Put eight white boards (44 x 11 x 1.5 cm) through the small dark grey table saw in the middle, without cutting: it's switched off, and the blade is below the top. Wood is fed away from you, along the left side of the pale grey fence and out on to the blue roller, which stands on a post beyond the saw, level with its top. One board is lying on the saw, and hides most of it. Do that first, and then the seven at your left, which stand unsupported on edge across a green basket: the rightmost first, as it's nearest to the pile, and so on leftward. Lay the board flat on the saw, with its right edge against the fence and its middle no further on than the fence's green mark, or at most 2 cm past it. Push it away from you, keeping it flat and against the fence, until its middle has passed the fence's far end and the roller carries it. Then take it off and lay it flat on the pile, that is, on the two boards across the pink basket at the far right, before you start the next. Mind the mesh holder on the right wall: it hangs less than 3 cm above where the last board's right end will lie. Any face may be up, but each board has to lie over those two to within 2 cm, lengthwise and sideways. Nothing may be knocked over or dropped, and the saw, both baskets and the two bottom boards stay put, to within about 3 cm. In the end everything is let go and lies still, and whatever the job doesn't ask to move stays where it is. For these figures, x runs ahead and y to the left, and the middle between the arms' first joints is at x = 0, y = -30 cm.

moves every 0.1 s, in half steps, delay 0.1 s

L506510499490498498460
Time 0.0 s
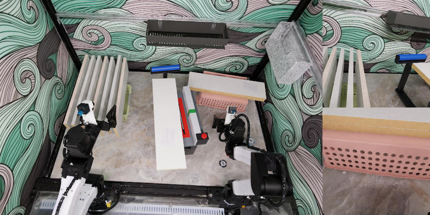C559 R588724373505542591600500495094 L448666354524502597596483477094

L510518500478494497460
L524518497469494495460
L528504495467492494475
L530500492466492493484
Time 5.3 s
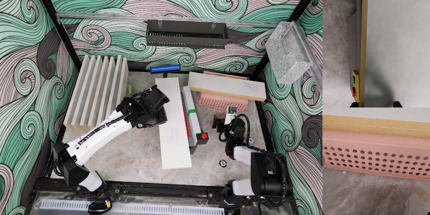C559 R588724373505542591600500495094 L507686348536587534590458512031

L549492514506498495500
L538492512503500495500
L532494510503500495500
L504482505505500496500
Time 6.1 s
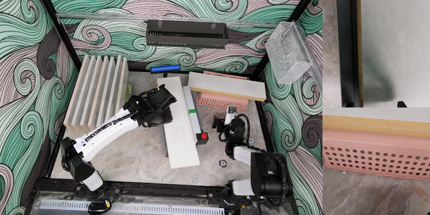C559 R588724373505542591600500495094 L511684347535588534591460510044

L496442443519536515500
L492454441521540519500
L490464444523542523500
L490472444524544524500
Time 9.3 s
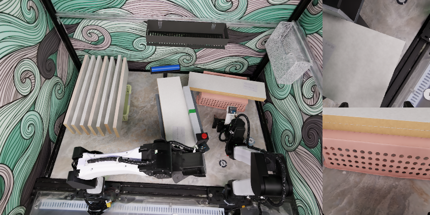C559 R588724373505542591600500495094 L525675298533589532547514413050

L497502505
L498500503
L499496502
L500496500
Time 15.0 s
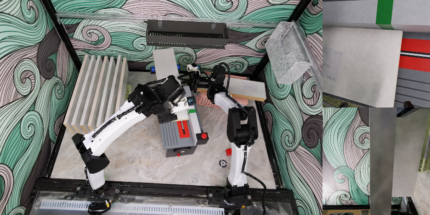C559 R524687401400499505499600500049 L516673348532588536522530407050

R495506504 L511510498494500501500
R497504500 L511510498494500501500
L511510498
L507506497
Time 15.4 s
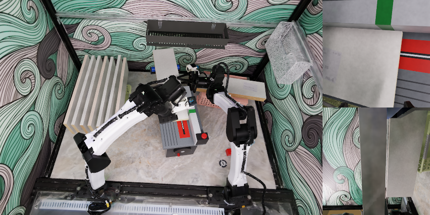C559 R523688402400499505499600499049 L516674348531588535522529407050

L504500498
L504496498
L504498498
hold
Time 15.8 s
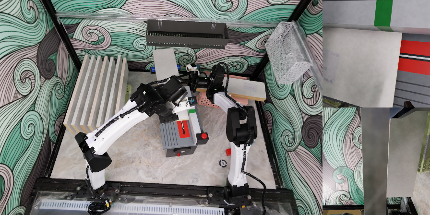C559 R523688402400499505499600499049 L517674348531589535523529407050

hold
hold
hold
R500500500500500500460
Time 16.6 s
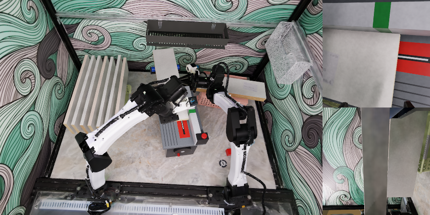C559 R523688402400499505499600499015 L517674347531589534523528407050

R500500500500500500485
R498478499
R497456498
R494444498
R491434496
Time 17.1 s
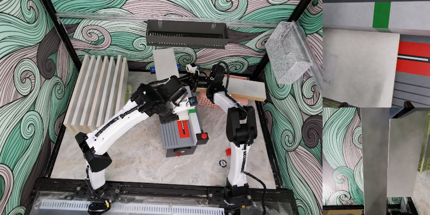C559 R523687402400500505500600498015 L517674347531589534523528407050

R492438494
R493440493506500502490
R494444491509500501490
R494444491510500502490
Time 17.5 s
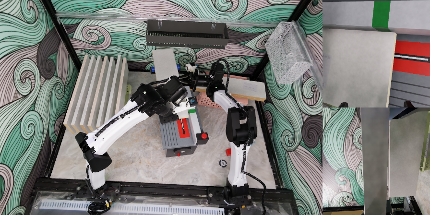C559 R523686403400500505500600495015 L517674347531589534523528407050

R495444489510500502490
R495444489510500502490
R497446491510500502490
R498446489510500502490
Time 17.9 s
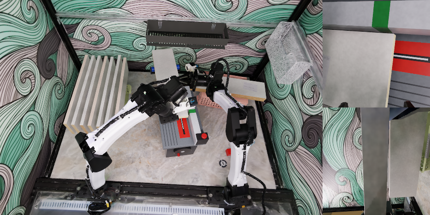C559 R522686403400501505500600494015 L517674347531589534522528407050

R501450491512500504490
R503454492515500503490
R503464495515500503490
R504478498513500502490
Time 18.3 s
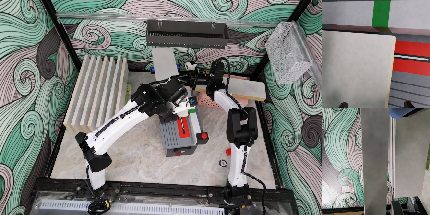C559 R522681402400500505500600494015 L517674347531589534522528407050

R503494502509500501490
R503504502
R502506501
R502508501
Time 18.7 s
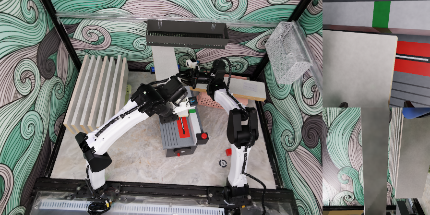C559 R522679401400499505499600499015 L517674347531589534523528407050

R500510503
R500510503
R499510502
R499510502
R500510503
R500510503
R503510524500518500490 L489502512500492497482
R505510545502534501490 L480504522499484494482
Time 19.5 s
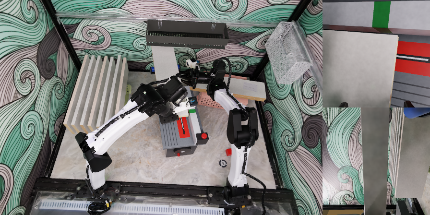C559 R522678401400499505499600500015 L517674347531589534523528407047

R512508560502550501490 L464506534497474491490
R519506567503560502490 L451496542499466487500
R531498561505564503490 L438484547501460484500
R539476552509566504490 L435480547503460482500
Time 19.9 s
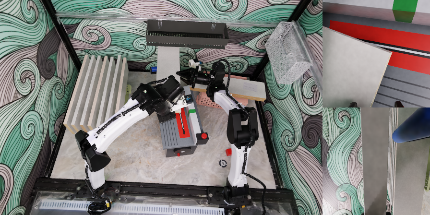C559 R523683409403500524499600498015 L513680352526590534532525409033

R548454536517564504490 L430482551503456482500
R556438524523564506490 L428488555500454483500
R544436514524546504490 L448484539502466487500
R548436509524544504490 L448486539503466485500
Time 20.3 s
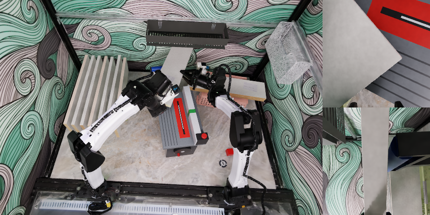C559 R529685414414502551499600495015 L503682361523590537552521417033

R553438508524546504490 L443488540503464485500
R548446502521540505490 L447488534502468487500
R555440504521544505490 L439486543502464487500
R561432506523546506490 L437488544503462485500
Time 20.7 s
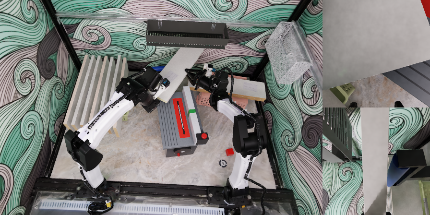C559 R535683415425502567499600496015 L495685367519590539566518427033

R558432504523542506490 L445490537502466487500
R567428505524544507490 L438492540502462487500
R579426506524544507490 L437490544502462487500
R577430505524540507490 L444492539501466488500
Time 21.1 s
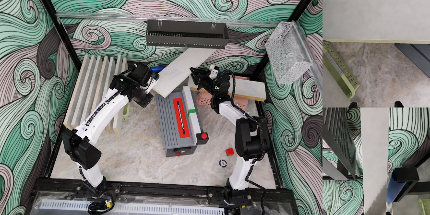C559 R542682417439503579499600496015 L486686374516590541578514440033

R591432502524542507490 L439498543501462488500
R602434498526546508490 L439506545500462490500
R593436492527542507490 L446510543499464492500
R595438486527540507490 L444516546496464492500
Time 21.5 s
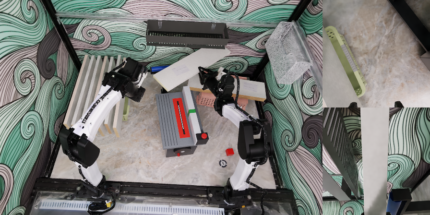C559 R554683418455503589498600496015 L476687381512589544589510455033

R597438480530540506490 L445514544496466492500
R595436476530538506490 L444508546499466492500
R597442470533540506490 L445498547501466491500
R596446464534540504490 L448492547504466491500
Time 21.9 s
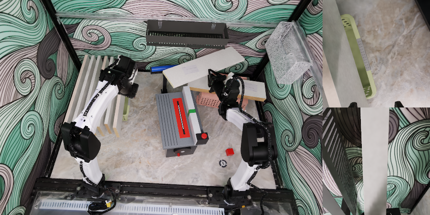C559 R567685417472504596498600495015 L468692388506591541595507470033

R593452458534538504490 L450492548504468491500
R588460454534536504490 L448494547503468492500
R585464452535534502490 L448496547503468492500
R576464453536532501490 L451496542502470494500
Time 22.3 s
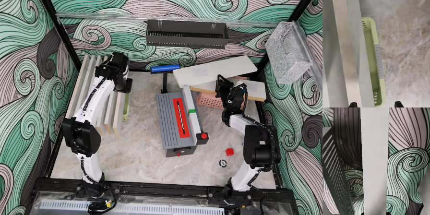C559 R580691412489504599497600496015 L460694395503591541599503486033

R571470454534534500490 L464492526502478494500
R567474456536536501490 L478486514502486497500
R558474462534534500490 L489484502501492498500
R549496471527534499490 L492484501503494500500
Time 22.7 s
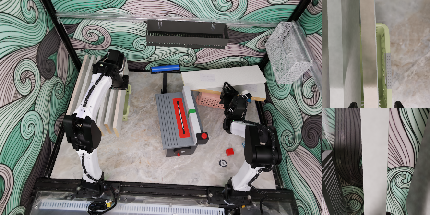C559 R589697406504501600497600499015 L456695399501591541600501495033

R545522480520534499490 L493486500
R539542483514532500490 L493488500
R529552486510530500490 L493488500
R517544490508526499490 L493490500
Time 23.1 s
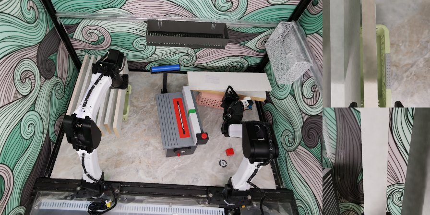C559 R596705404518500598498600500015 L456694399501591542600500496033

R509526491511524498490 L494496498
R509510491516520499490 L494500498
R512498494517518497490
R512494496517516497490
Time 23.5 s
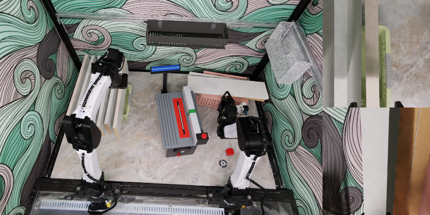C559 R596715404527506596498600495015 L455694399501591542600500497033

R511490498517514497490
R509492501516512499490
R508496503514512498490
R507500500511512498490
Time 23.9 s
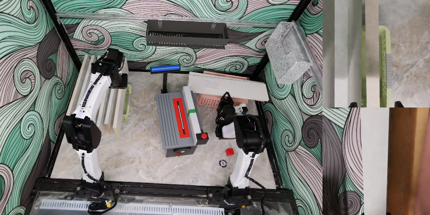C559 R596716404531504595499600496015 L455694399501591542600500497033

R507506500510512500490
R507506497508510499490
R508506496508508499524
R509504494506508499524
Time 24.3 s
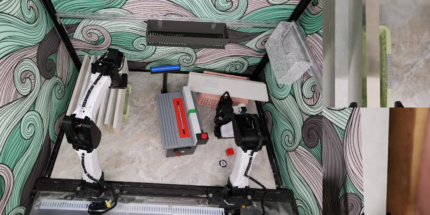C559 R596717405533502594499600499017 L455694399501591542600500497033

R509506494506506499519
R507522493498506499500
R506522492
R506522492496504499500
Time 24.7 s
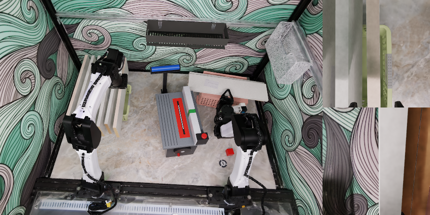C559 R597715406534498594499600503038 L455694399501591541600501497033

R505520493496504499500
R505520493494502498500 L502496501
R503520495494502498500 L502496501
R503518495493502500500 L502496501
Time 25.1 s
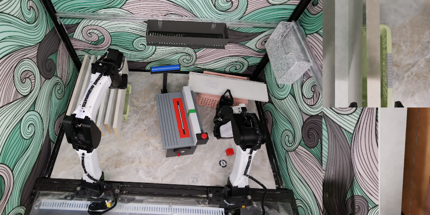C559 R597715405535496594499600504038 L455694399501591541600501497033

R501518496493500500500 L502496501
R501518496493500500500 L502496501
R501518496493500500500 L502496501
R500518497493500500500
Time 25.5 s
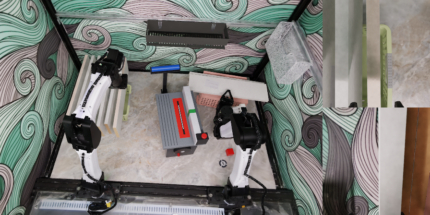C559 R597715405536496593499600505038 L455694399501591541600501497033

R498516499493498500500 L502496501
R497516500493498500500 L502496501
R497516500493498500500 L502496501
R496514502493498500500
R497514500493498500500
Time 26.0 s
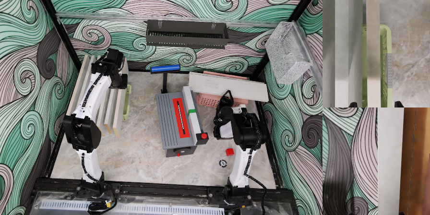C559 R598715404536496593499600504038 L455694399501591541600501497033

R497512500
R497506500
hold
hold
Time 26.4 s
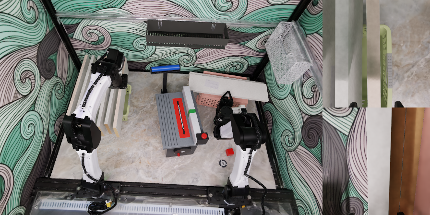C559 R598717404536499593500600501038 L455694399501591541600501497033

R499496502
R499496502
R499496502
R499494502
R499494502
R499496502
R500496500
R500494500
R498498486
R495502472500498500500
R494504459
R492494455
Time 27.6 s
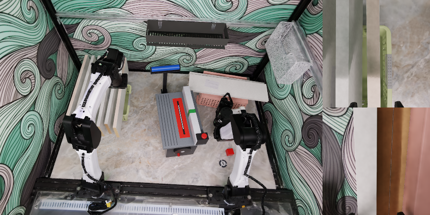C559 R598720402536502593500600498038 L455693399501591542600501497033

R492486470506498499471
R494484484506500499471
R496476495507500500485
R497476498507500500500
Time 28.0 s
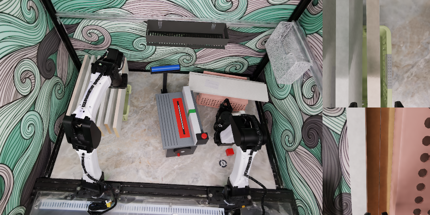C559 R597722397535504594500600496010 L455693399501591542600501497033

R497478498507500500500
R497484498506500499500
R499490504 L498510499
R501498513 L497520498
